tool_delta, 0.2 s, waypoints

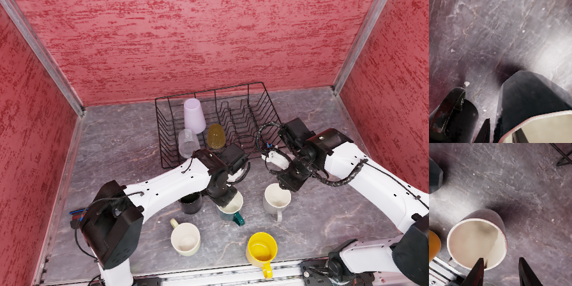R 203 708 342, -12 99 12, 67 0 74, 37. L 2 764 319, 9 99 12, 75 1 -67, 24. Camera 854, -2 83 56, 100 2 0

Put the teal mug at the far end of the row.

R500500500500500500499 L505499504499503499476
